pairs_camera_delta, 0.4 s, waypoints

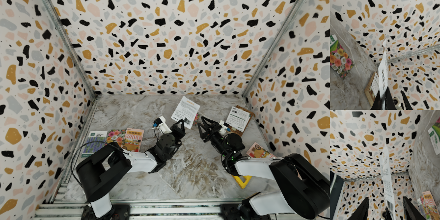R 184 59 727, -50 -69 52, -19 68 71, 50. L 81 58 716, 42 -69 58, 30 -50 -81, 3. Camera 795, 1 -64 -77

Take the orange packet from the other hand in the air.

R: position x=+0 y=+1 z=+0 rotation rx=-0.1 ry=+0.0 rz=+0.0 grip=+1 | L: position x=+16 y=-5 z=+5 rotation rx=-7.0 ry=+11.8 rz=-4.2 grip=-3
